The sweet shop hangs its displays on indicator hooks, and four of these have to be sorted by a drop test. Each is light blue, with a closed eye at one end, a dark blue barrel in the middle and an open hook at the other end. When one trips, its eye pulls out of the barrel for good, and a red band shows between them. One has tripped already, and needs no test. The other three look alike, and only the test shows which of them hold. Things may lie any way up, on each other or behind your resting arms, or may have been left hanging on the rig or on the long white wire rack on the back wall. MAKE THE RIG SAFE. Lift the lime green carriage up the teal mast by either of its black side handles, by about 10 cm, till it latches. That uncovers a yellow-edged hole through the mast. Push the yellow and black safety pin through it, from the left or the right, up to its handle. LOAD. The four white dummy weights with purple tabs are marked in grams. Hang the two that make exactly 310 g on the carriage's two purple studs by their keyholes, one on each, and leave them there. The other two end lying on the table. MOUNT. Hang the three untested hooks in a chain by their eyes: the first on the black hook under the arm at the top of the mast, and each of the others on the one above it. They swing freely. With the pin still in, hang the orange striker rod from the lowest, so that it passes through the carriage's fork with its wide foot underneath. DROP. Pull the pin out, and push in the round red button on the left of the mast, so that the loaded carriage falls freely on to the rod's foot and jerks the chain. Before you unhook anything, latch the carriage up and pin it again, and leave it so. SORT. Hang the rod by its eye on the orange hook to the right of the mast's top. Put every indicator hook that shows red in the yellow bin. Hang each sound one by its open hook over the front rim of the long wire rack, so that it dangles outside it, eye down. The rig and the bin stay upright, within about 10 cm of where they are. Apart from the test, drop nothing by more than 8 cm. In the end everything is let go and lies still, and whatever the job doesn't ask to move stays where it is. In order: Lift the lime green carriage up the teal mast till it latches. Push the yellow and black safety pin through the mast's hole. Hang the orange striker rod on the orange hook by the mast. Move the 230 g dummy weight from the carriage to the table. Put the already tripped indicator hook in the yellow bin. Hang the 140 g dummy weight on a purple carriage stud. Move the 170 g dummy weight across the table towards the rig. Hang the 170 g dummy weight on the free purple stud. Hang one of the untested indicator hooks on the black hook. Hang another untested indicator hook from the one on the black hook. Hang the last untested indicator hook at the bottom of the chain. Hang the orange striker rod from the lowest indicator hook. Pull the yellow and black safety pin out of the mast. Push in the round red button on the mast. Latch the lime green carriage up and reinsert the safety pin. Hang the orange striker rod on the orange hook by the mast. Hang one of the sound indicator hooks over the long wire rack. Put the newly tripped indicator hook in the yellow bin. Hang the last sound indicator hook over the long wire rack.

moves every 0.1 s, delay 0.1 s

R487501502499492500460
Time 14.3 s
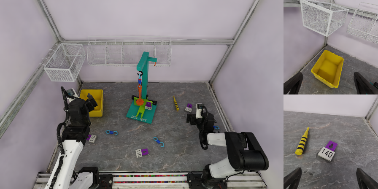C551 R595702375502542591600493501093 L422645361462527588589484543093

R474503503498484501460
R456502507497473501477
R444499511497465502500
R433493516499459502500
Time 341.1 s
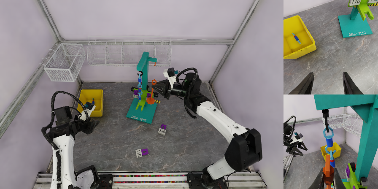C551 R517625378405505530531510595015 L437671343532571563589501454053

R496492535495498495490
R496497531496498496490
R501503526497499497490
R505507525498499498490
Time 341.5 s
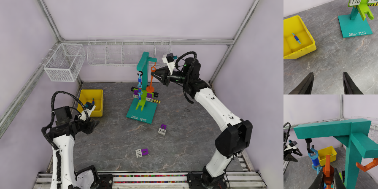C551 R515619387405507530530510595015 L437671343532571563589501454053

R506511519
R505511513498499499490
R503510508
R502508506
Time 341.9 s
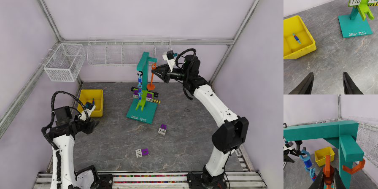C551 R517620390405507530531510595015 L437671343532571563589501454053

R502508506
R502508506
R502507506
R501505505
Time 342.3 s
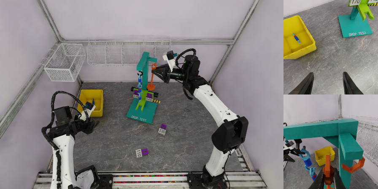C551 R517621391405508530530511595015 L437671343532571563589501454053

R500501502
R500498499
R500498499
hold
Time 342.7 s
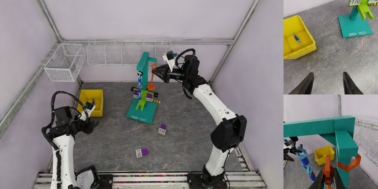C551 R517622392405508529530511595015 L437671343532571563589501454053

hold
hold
R501500502
R501501504499499499490
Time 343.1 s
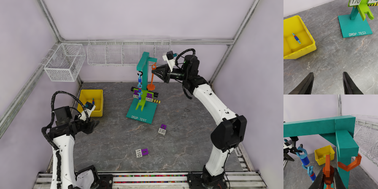C551 R517622392405508529530511595015 L437671343532571563589501454053

R502501507
R502503509
R503507509
R503507510499501500490
